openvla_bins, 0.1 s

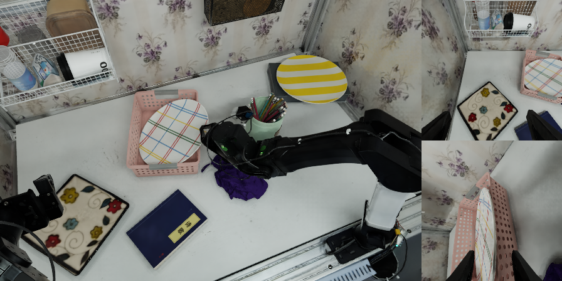R -4 -20 817, -47 -36 80, 66 46 60, 44. L -329 86 484, -30 -38 87, 93 -30 20, 88. Camera 779, 0 -56 -83

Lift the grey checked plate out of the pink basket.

127 127 130 128 128 128 127 128 128 128 128 128 128 255
